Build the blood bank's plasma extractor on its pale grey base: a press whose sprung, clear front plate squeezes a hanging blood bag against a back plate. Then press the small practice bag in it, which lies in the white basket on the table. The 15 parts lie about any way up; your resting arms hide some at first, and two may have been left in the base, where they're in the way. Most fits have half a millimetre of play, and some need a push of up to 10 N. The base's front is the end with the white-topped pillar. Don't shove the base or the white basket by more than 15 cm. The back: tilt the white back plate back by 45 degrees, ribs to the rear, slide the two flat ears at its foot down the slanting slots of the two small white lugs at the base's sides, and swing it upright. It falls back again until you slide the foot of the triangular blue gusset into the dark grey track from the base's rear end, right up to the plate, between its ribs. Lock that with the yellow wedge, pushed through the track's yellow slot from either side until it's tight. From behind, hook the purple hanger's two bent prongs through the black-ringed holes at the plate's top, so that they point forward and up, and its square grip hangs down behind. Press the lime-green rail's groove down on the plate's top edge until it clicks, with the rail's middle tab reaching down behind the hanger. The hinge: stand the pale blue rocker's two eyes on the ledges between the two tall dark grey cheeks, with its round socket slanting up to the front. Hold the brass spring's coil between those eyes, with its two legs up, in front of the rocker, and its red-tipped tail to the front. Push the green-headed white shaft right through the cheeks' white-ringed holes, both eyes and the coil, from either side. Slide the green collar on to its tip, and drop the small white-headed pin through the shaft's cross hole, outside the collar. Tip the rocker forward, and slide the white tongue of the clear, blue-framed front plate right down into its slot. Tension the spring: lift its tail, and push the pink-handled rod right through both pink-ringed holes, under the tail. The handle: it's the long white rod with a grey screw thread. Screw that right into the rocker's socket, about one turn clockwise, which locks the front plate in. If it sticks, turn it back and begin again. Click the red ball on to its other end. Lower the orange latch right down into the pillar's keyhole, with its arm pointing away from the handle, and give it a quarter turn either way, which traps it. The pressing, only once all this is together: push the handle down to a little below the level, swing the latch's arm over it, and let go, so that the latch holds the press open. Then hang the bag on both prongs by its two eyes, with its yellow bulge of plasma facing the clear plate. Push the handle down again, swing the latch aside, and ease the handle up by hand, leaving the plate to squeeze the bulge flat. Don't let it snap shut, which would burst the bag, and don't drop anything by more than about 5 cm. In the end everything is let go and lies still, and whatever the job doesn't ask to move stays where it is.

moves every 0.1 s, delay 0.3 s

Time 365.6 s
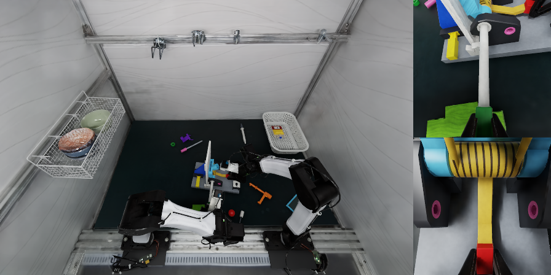C549 R526707357440580510515500599014 L500696317492569572595527485016

L501499499500500498490
L502499497499499497490
L502499498500499497490
L501499498500499497490
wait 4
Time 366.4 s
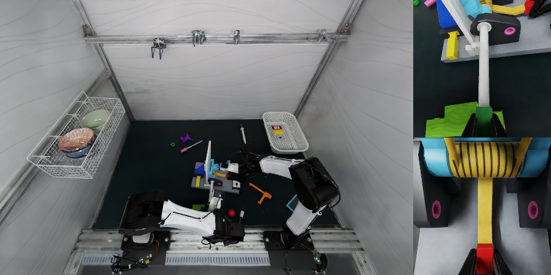C549 R526707357440580510515500599014 L500696317492569572596526486016

L500499503
L501499506
L501499505
L502499507
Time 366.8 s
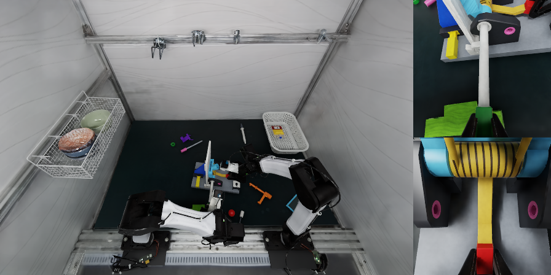C549 R526707357440580510515500599014 L500696317493569572596525486016

L502499510
L502499510
L502499511
L503499514
L500500500500500500490
hold
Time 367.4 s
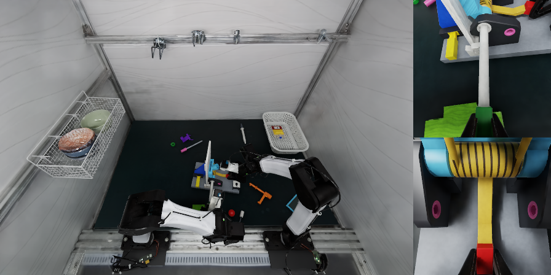C549 R526706357440580510515500599014 L500696317493569572596525486016

hold
hold
L501500499
L502499498501501500490
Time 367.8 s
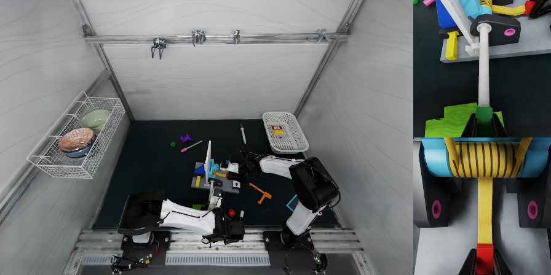C549 R526706357440580510515500599014 L500696318493570572596525486016

L502499498
hold
hold
hold
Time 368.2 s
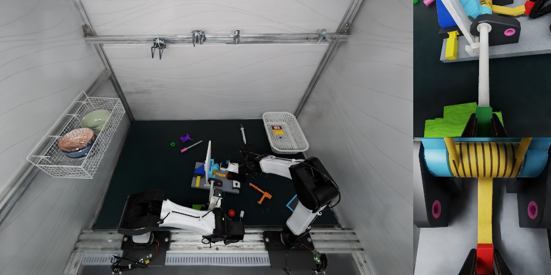C549 R526706357440580510515500599014 L500696317493570572596524486016

hold
L501499504
L501499507
L502499508
L503499510
L503499512
L504499512
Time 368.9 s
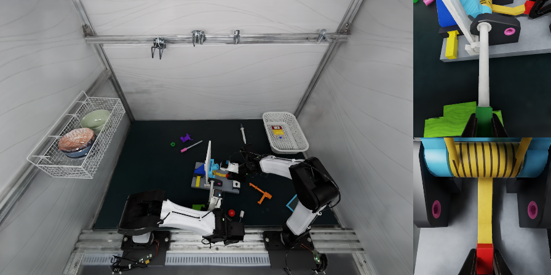C549 R526706357440580510515500599014 L500696317493570572596524486016

L500500500500500500490
hold
hold
hold
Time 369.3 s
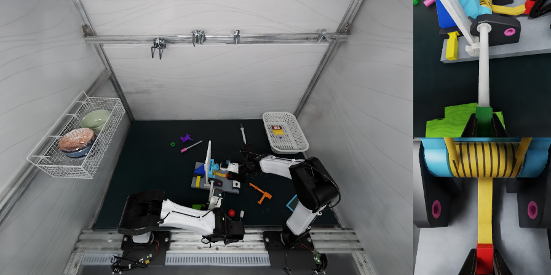C549 R526706357441580510515499599014 L500696318492569572596525485016

L500500498
L500500495
L500500493
L499501492500499499490
L499501491
L499501491
L499500494
L499500497
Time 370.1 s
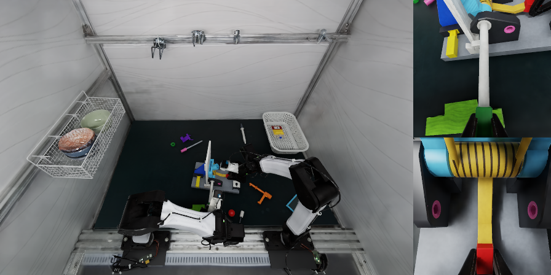C549 R526706357441580510515499599014 L500696316493569572596525486016

hold
hold
hold
hold
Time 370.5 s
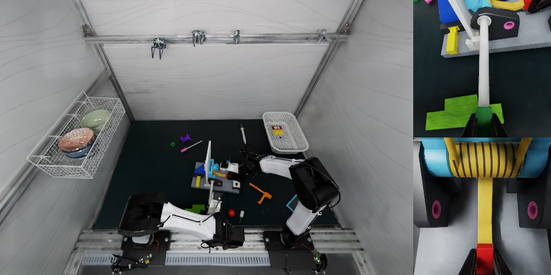C549 R526706357441580510515499599014 L500696314493569572596525486016

R501501500
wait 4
L499501503
L500501506
L500501506
L501501508
L502501511
L502501511501501499490
L502501512
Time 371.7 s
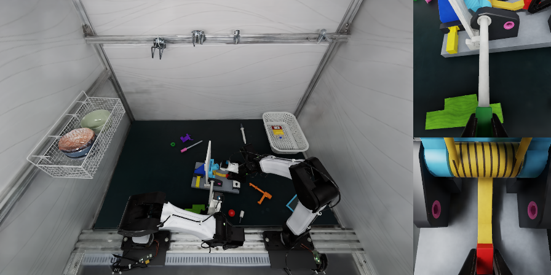C549 R526706357440580510515499599014 L500696314493569572596524486016

L502501512
L502501512
L502501512
L502500513
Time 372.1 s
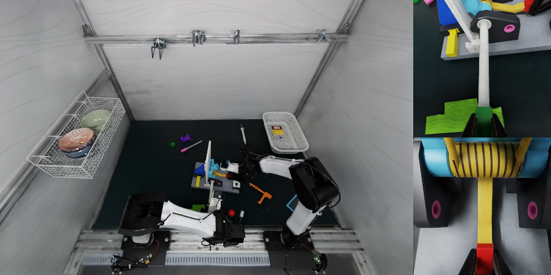C549 R526706357440580510515499599014 L500696316492569572596525486016

L502500513
L500500500500500500490
L500500500
hold
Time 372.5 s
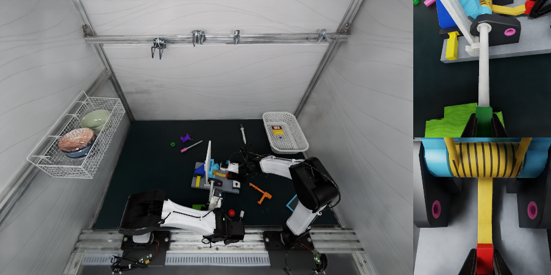C549 R526706357440580510515499599014 L500696318492569572596526486016

L498500501
hold
hold
L500500499
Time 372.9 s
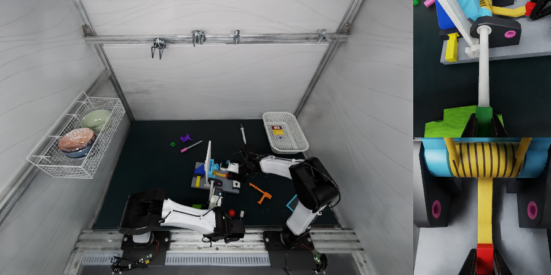C549 R526706357440580510515499599014 L500696318492569572596525486016

L501499497500501499490
L501499497
hold
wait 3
L501500503
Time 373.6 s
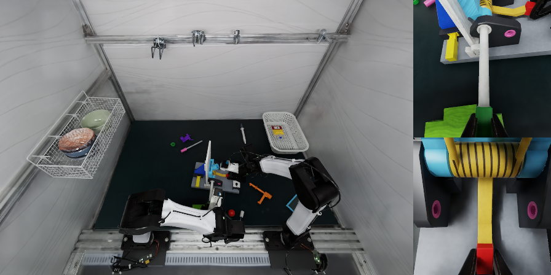C549 R526706357440580510515499599014 L500696318492569572596525486016

L501500506
L501500506
L502500507
L503500510
L503500510
L504500511
L504500512
L504500511
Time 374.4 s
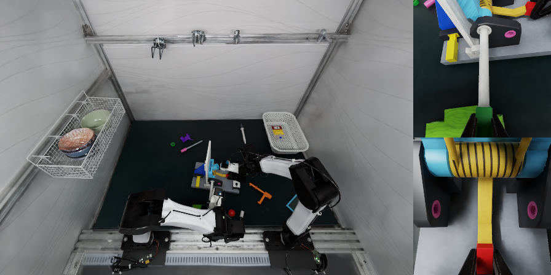C549 R526706357440580510515499599014 L500696319492569572595526486016

L504500509
L503500507
L503500506
L503500506
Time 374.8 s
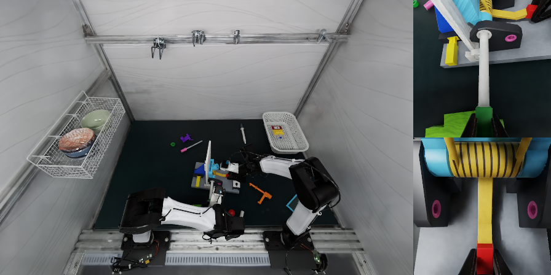C549 R526706357440580510515499599014 L501696321492569572595527486016

L503500505
L503500504
L502500502
hold
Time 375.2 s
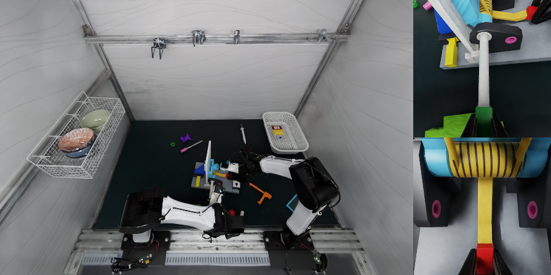C549 R526706357440580510515499599014 L501696321492569572595526485016

hold
L502500499
L502500499
L502500499
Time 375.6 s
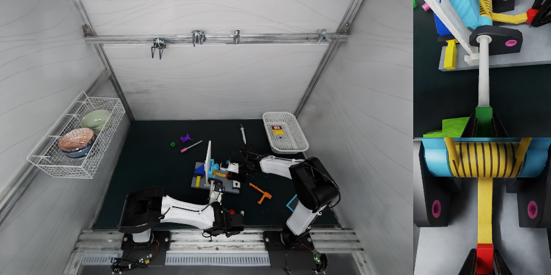C549 R526706357440580510515499599014 L501696322493569572596525486016

L502499499
L502499499
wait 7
R500500500499500500514
R500500500499500500507
R500500500499500500505
R497499496
R497499495
R497499495
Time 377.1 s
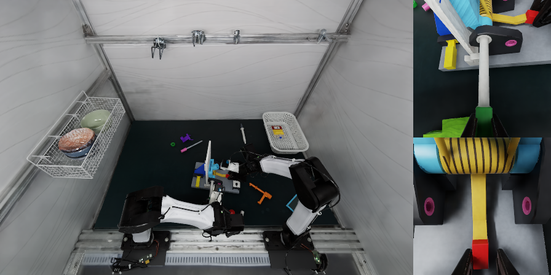C549 R527707358441580511517499599023 L501696322493569572596525486016

R504489494
R512480494
R519471493
R522463492
R515470492501497501500
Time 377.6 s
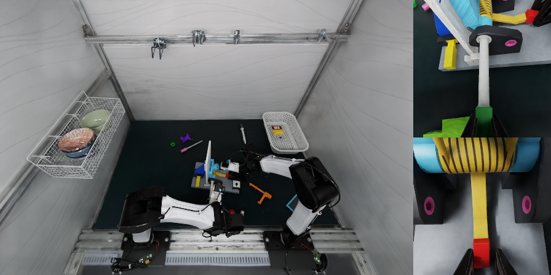C549 R527706358442581510517500598021 L501696322493569572596525486016

R506482489500496501500
R501494487498496501500
R500497488498497501500
R499496491498497502500
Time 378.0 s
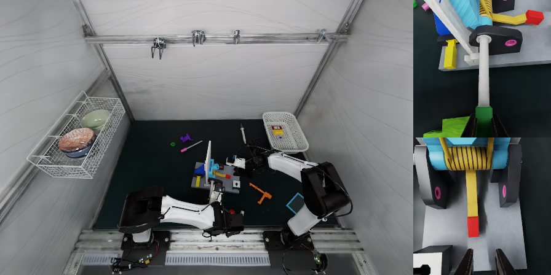C549 R533698359442580513519498598021 L501696322493570571596525485016

R499496491499497502500
R499496493499498502500
R499496495
R499498496
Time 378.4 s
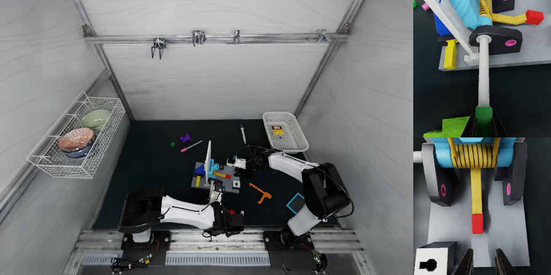C549 R534698358442581510517500598021 L501696322493570571596525485016

R500501497
R501502498
R501502499
R501502499
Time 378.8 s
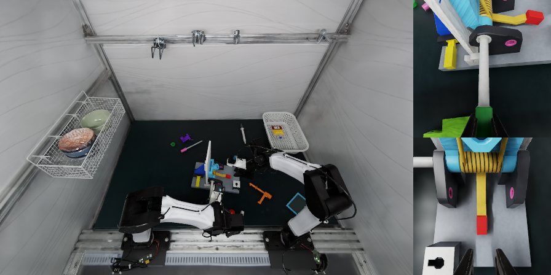C549 R533696357441580510516500599021 L501696322493570571596525485016

hold
hold
hold
hold
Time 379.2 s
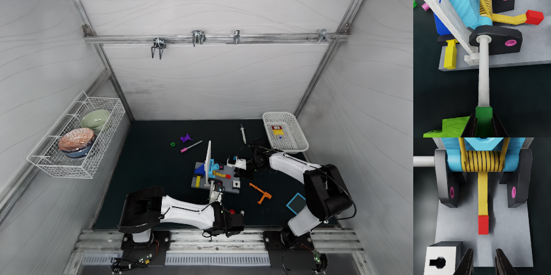C549 R533697356441580509516500599021 L501696322493570571596525485016

hold
L501500504
L501500507
L502500508
L501500510
L501501511
L501501511
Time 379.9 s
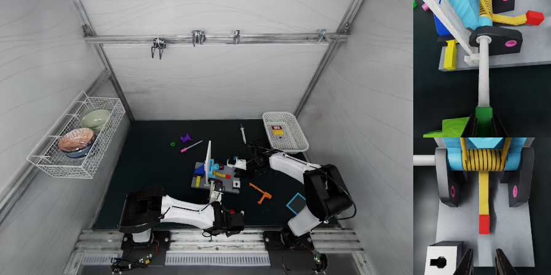C549 R534697356441580509516501599021 L501696323493570571596525486016

L501501511
L501501511
L501501510
L501501511501502500490
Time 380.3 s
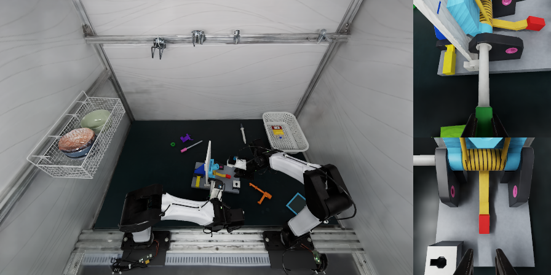C549 R534697356441580509516501599021 L502696325493570571596524486016

L501501511
L501501511
L501501510
L501501510
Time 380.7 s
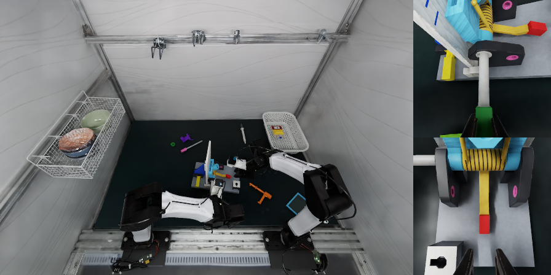C549 R534697356441580509516501599021 L502696329493570571596525486016

L501501510
L501501511
L501501511
L502502511
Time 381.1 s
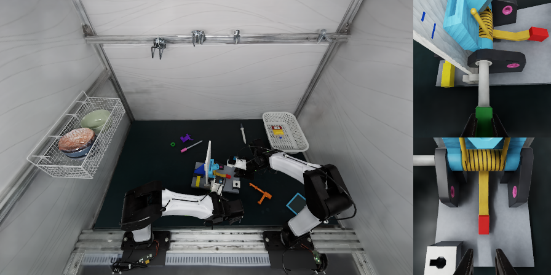C549 R533697356441580509516500599021 L502696331493570571596525485016

L502502511
L502502511
L502502512
L502502514
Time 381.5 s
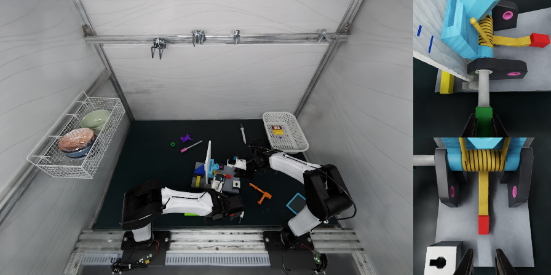C549 R533697356441580509516500599021 L503696334493570571596525485016

L502502513
L502502511
L502502511
L502501511
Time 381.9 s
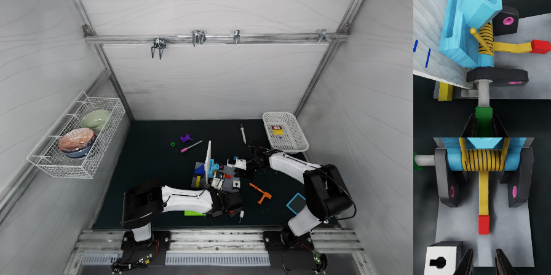C549 R533697356441580509516500599021 L503696337493570571596524485016

L502501511
L502502511
L502502511
L502502512
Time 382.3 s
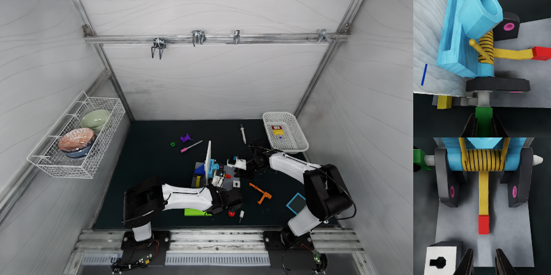C549 R533697356441580509516500599021 L504696340493570571596524485016

L502502509
L502502506
L501502503
L501502502
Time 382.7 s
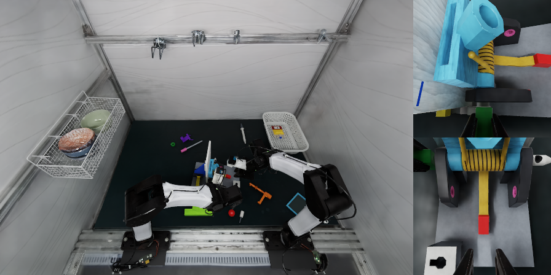C549 R533697356441580509516500599021 L504696342493570572596524485016

L501502502
L501502502
L501502502
L501502502
L501502502
L501502502
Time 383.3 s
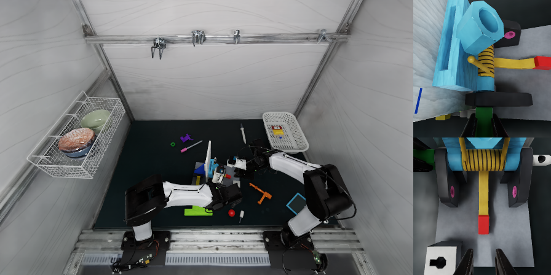C549 R533697356441580509516500599021 L504696343493569572596525485016

L501501502504501499490
L501501502507502499490
L501501502510503499490
L500500500500500500490
L500500500500500500490
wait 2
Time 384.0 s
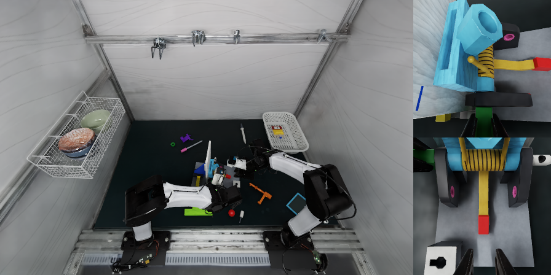C549 R533697356441580509516500599021 L504696343494567574596525485016

hold
L500500500499500500514
L500500499499500499514
L500500499499500499512
L497502497
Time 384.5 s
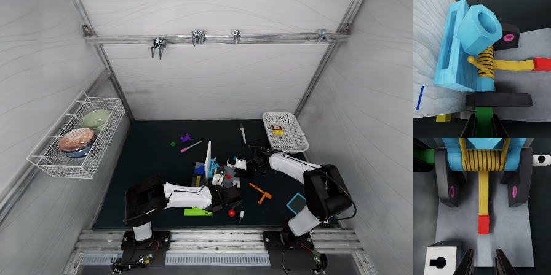C549 R533697356441580509516500599021 L504696344494566575595526485016

L496502496
L495502496
L496493487
L498485479
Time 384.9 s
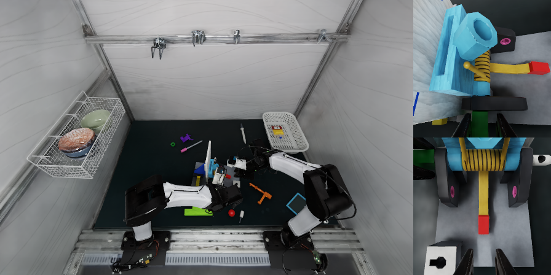C549 R533697356441580509516500599021 L505696344496566575596523484028

L499476473
L501469470
L498473480
L494482490502497499500
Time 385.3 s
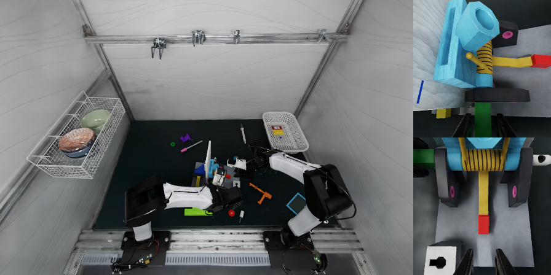C549 R534697356441580509516500599021 L505695341494568573595526484028

L492490497502497501500
L493492500503498501500
L496491500503499500500
L497491501503499499500
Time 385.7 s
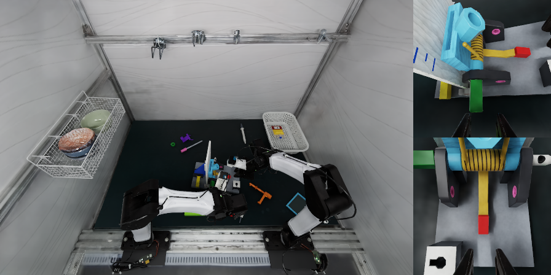C549 R534697356441580509516500599021 L507690334496568573595524482028

L498492502503499499500
L499493502
L500495501
L500497500
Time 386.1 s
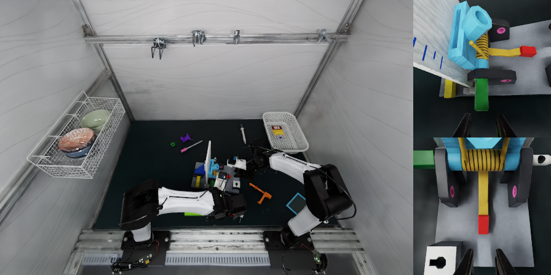C549 R534697356441580509516500599021 L505690334494568573595526484028

hold
hold
hold
hold
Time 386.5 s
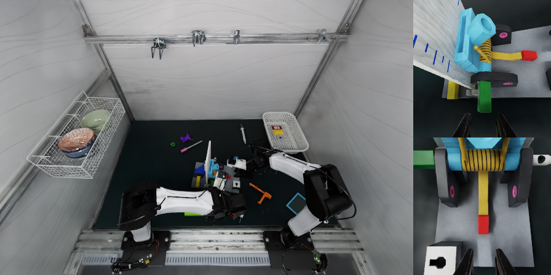C549 R534697356441580509516500599021 L505688335494566575596525485028

hold
R507495499501501500540
R515490498501501499540
R535483492501505496540
R553480486501508493526
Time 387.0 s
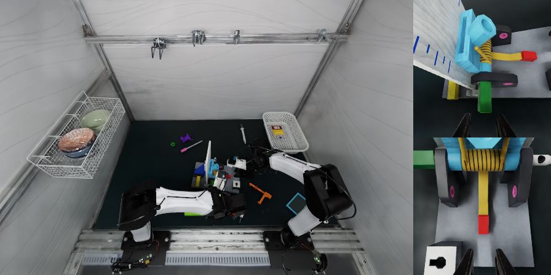C549 R534697356441580509516500599031 L505688335494566575596525485028

R566483476500511490517
R572491468498512488500
R572499461495513486500
R571504458493513484500
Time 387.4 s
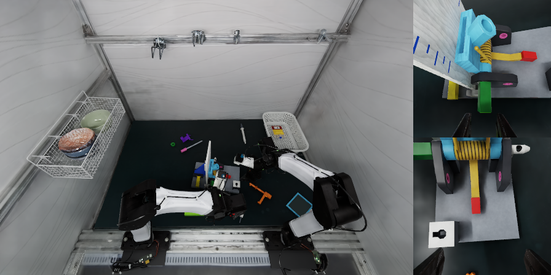C549 R545690356444581518524495597084 L505688335494566575596525485028

R569506454491514483500
R568508451490515483500
R566510447487515483500
R564510445485515484500
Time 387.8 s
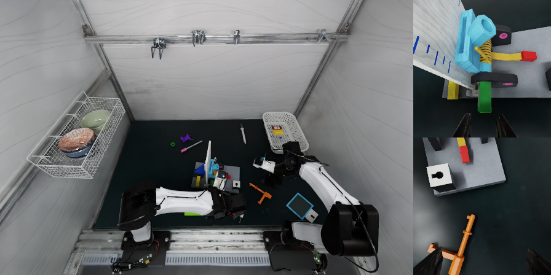C549 R568687348459587528541491591086 L505688335494566575596525485028

R561510442482515485500
R559510441481516486500
R556510440479515488500
R554510442477514490500
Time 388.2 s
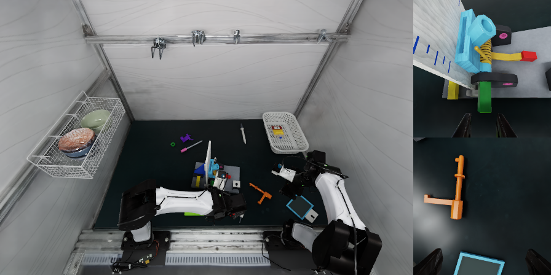C549 R591687335480594528559488580086 L505688335494566575596525485028

R545513451479510494500
R539514460481507496500
R526514474487503497500
R518515484492500497500
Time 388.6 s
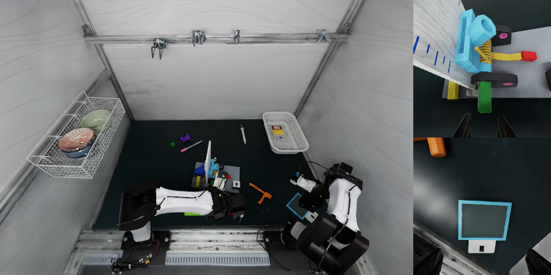C549 R610690319497599514575494566086 L505688335494566575596525485028

R509510492495498498500
R502508493496498500500
R499504494497499501500
R498504494497499502500
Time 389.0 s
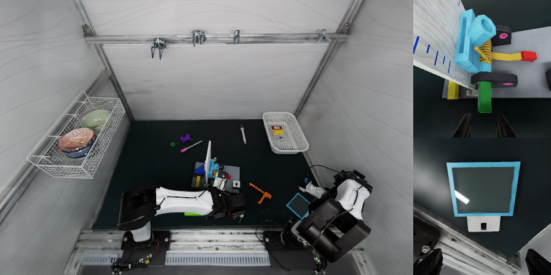C549 R619694312500600502579499561086 L505688335494566575596525485028

R497504494497499502500
R496504494497499502500
R496503495497499502500
R497502496
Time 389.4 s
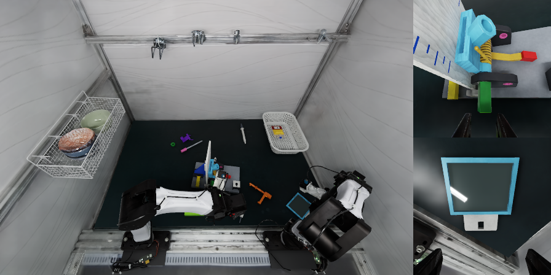C549 R620695311502600502579498562086 L505688335494566575596525485028

R497501497
R497500497
R497500498
R498500499
